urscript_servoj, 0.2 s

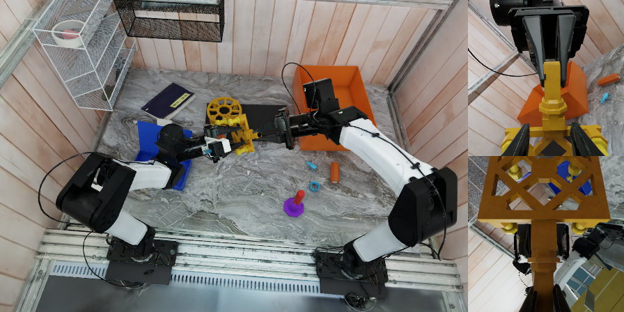R joints 28 88 73 -31 -57 92, 273 -7 259, -4 92 -39, -68 -31 -67, 15. L joints -23 84 26 64 46 38, 283 46 231, 33 -94 7, -67 -29 -68, 36. Camera -186 33 894, 52 3 -85, 7 -100 1
servoj([0.4888, 1.5438, 1.2728, -0.5440, -0.9889, 1.5973]) # right
rq_move(212) # right
servoj([-0.4003, 1.4629, 0.4623, 1.1114, 0.8091, 0.6656]) # left
rq_move(154) # left

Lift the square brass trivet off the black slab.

servoj([0.4882, 1.5403, 1.2727, -0.5383, -0.9921, 1.6003]) # right
rq_move(255) # right
servoj([-0.3984, 1.4750, 0.4695, 1.1145, 0.8150, 0.6633]) # left
rq_move(151) # left
